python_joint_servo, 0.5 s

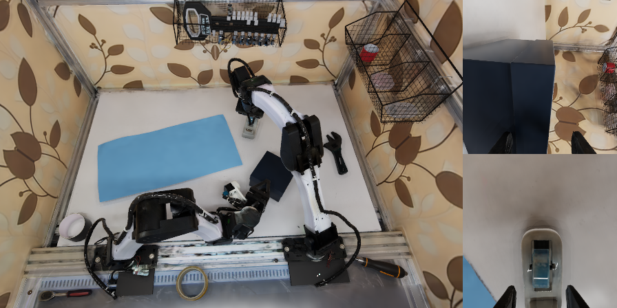R joints 23 134 123 -59 18 41, 506 -140 98, 41 -15 -90, -34 -94 0, 39. L joints -82 124 52 59 -47 -102, 190 -157 83, 81 -56 -17, 16 -6 98, 48. Camera -140 -21 875, 51 -3 -86, -5 -100 1
right.servo_j([0.404, 2.346, 2.146, -1.033, 0.312, 0.707])
right.gripper.move(0.039)
left.servo_j([-1.438, 2.161, 0.906, 1.025, -0.819, -1.773])
left.gripper.move(0.048)

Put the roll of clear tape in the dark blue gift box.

right.servo_j([0.399, 2.400, 2.126, -1.004, 0.286, 0.693])
right.gripper.move(0.034)
left.servo_j([-1.429, 2.190, 0.894, 1.009, -0.809, -1.770])
left.gripper.move(0.054)
